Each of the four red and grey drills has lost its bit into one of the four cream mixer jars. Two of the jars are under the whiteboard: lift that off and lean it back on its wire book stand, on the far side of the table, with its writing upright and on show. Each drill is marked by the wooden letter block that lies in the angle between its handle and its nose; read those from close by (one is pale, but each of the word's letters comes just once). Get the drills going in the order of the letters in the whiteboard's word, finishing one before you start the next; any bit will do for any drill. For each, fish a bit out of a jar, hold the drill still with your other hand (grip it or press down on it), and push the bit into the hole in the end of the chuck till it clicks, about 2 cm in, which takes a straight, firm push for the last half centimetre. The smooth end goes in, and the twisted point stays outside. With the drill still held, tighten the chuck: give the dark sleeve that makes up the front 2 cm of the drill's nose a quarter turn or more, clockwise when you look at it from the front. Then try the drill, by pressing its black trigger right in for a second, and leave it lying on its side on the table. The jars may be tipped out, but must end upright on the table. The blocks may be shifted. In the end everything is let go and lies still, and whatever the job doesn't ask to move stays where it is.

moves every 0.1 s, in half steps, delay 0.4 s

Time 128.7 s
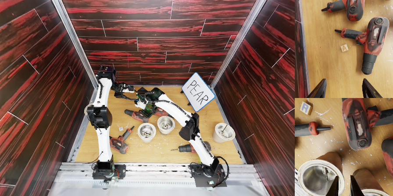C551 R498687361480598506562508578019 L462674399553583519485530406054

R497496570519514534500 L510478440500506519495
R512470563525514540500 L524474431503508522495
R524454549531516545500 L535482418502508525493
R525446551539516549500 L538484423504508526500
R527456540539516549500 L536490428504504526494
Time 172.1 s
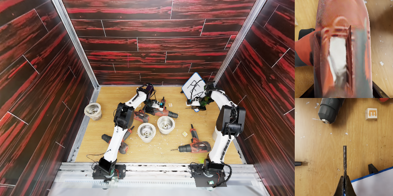C551 R586702388457589515498482598004 L515717391547588496471511405067

L539504445486472496490
L534504441487472498490
L527504439485480499490
L519506435484486501490
L513506443484494501490
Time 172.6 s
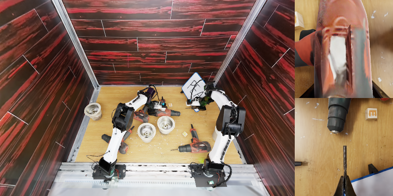C551 R586702388457589515498482598004 L519717389551586503488510401067

L508506447484500501490
L498506461489502504490
L492506467492500507490
L487508473492500509490
L483508478494500508490
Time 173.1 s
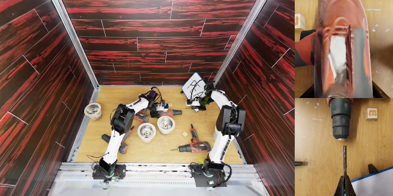C551 R586702388457589515498482598004 L523717386551585510502510401067

L480508483495500510490
L475508487497498511490
L472508492500498513490
L469508495500498515490
L469508495500498513490
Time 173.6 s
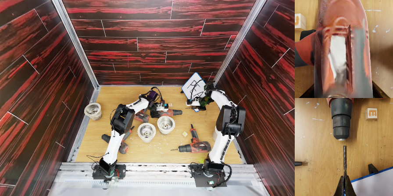C551 R586702388457589515498482598004 L523717385551585510503510401067

L471508495500498513490
L471508495500498513490
L471508495500498513490
L471508495500498513490
L471508495500498513490
L471508495500498513490
L473508494500498513490
L477508493500500513490
L477508493499500511490
L479508492499500511490
L479508492499500511490
L484508495499500509490
L486508496498502507490
L486508496496502508490
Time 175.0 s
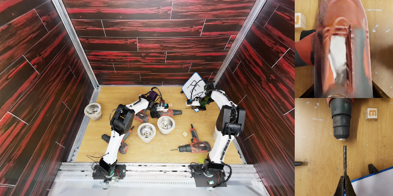C551 R586702388457589515498482598004 L523717385550586511504511401067

L486508496498502507490
L486508496498502507490
L488508495497502505490
L488506495497502505490
L489508497497502505490
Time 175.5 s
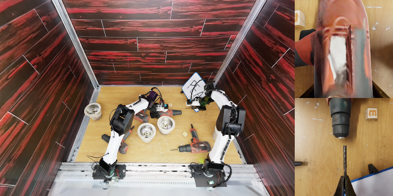C551 R586702388457589515498482598004 L522717385549586512504511401067

L489508497497502505490
L488508495497502505490
L489508497497502505490
L489506497
L489506497
R499500511508500498497 L489508497497500505490
R501500523513500496497 L489506497
R496508535528500495497 L491506497
R493518538539500496497 L493506498497500505490
R494528527546498498497 L495506497
R496518527552498500497 L497506499
R495508525553498502497 L500506500
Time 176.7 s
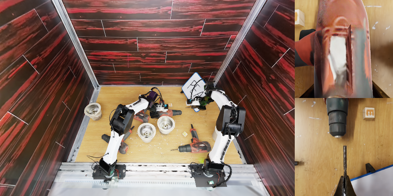C551 R587703390458589519498478598004 L522717385548587512504511401067

R497500524547498504497 L500506500
R495494525540496506497 L503506501
R495486525533496506497 L503506501
R497484518525496505497 L503506501
R494484508520496504497 L505506503
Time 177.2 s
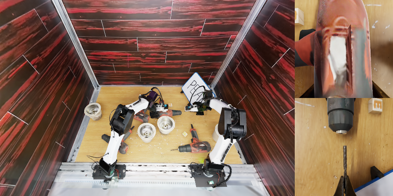C551 R586714389459585532497463593004 L521717384547587512504511401067

R492486502514496504497 L505506503
R492490496512498505497 L505506503
R492490496510498505497 L505506503
R494492494510498505497 L505506503
R495486497510498505497 L505506503
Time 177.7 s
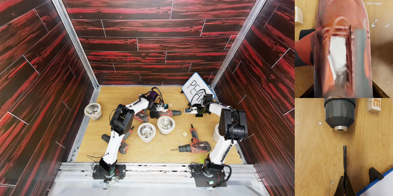C551 R586718390458581541497454589004 L521717384546588511504511401067

R494482502510498505497 L505506503
R493478504510498505497 L505506503
R492478502509498503497 L505506503
R492478502509498503497 L505506503
R494478502509498503497 L505506503
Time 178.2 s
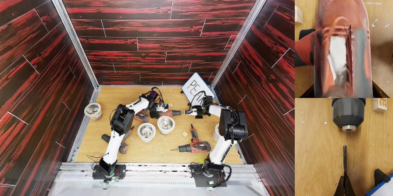C551 R586720389458581541497453588004 L521717384546588511504510401067

R494480502508498504497 L505506503
R496488501 L505506503
R498496501 L505506503
L505506503
L505506503
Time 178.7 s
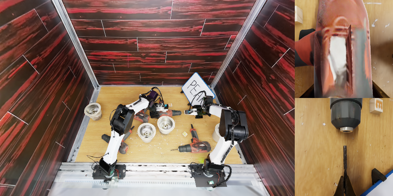C551 R586718389457579543497451587004 L521717384546588511504510401067

L505506503
L505506503
L505506503
R498502501 L505506503
R494502500501502502497 L505506503
R489502499 L504506501
R483502499 L503506501
R482500502501502504497 L503506501
R484496503 L503506501
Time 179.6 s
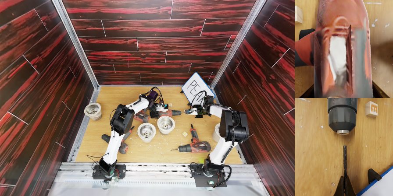C551 R585717390456578544497449586004 L521717384546588511504510401067

R484498503 L502506499
R484498501 L500506500
R485496500 L500506500
R487496500 L500506500
R490494503 L500506500
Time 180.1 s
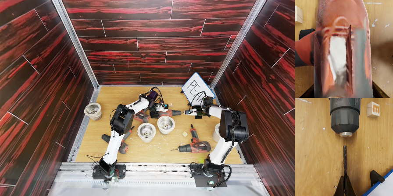C551 R585718389455577545498449586004 L521717384546588511504510401067

R492496502 L500506500
R492496502 L500506500
R492496502 L500506500
R492496502 L500506500
R496498501 L500506500
L500506500
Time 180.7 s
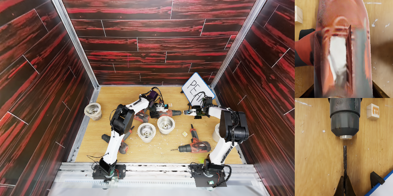C551 R584718389455577545498449586004 L521717384546588511504510401067

L500506500
L500506500
L500506500
L500506500
L500506500
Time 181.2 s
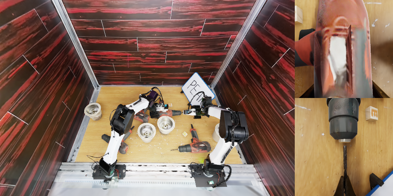C551 R582718389455577545499449586004 L521717384546588511504510401067

L500506500
R500500500 L500506500
R499498498499500496497 L500506500
R497496499 L500506500
R495496497 L500506500
L500506500
L500506500
R503504497 L500506500
R503504497 L500506500
R503504497 L500506500
L500506500
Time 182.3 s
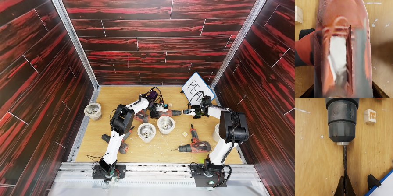C551 R581717389455576546498448585004 L521717384546588511504510401067

L500506500
L500506500
L500506500
L500506500
R499498503 L500506500
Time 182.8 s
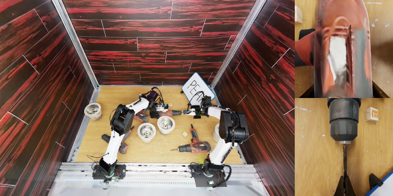C551 R582717389456578545498449586004 L521717384546588511504510401067

R499498503 L500506500
L500506500
R501498504 L500506500
R501498504 L500506500
L500506500
L502506499
R498500501 L500506500
L500506500
R496502499 L500506500
R494502500 L500506500
R494502500 L500506500
R494502500 L502506499
R492500501 L500506500
R490500501 L500506500
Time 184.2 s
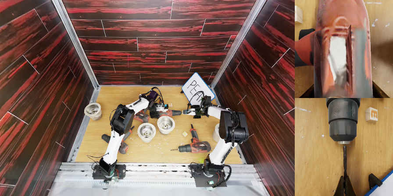C551 R582717389456578545498449586004 L521717384546588511504510401067

R484500501 L500506500
R479500500 L500506500
R475500500 L500506500
R472498496 L502506499
R467496496502494508497 L508500499501500496490
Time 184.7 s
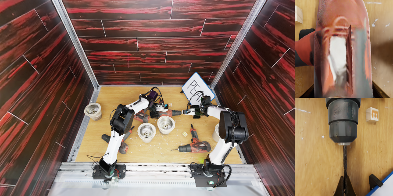C551 R581717389457578545499450586004 L521717384546588511504510401067

R466494492503492510497 L515498500502502493490
R468494491502490512497 L518496498503502491490
R465492490502490514497 L523492499503502489490
R469492489502490514497 L521494500503502491490
R469494489502490514497 L520494502503502491490
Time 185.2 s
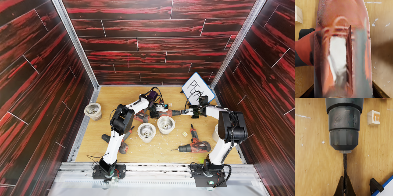C551 R579718389458579544498450587004 L521717384546588511504510401067

R474494491502492512497 L513496502501500491490
R481496493503494510497 L509498503500500494490
R486496496502496508497 L505500503501498496490
R488496495502496508497 L504502501
R488496495502496508497 L506500500
R488496495502496508497 L506500500
R488496495502496508497 L508502499
R488496495502496508497 L508502499
R488496495502496508497 L508500499
R488496495502496506497 L508500499
R488496495502496506497 L508502499
R488496495 L506502500
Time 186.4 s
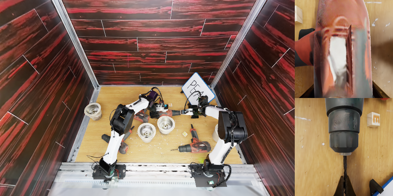C551 R578718389458579544498450587004 L521717384546588511503511401067

R488496495 L508500499
R488496495 L508500499
R491496497 L508502499
R491496497 L508500499
R491496497 L508500499
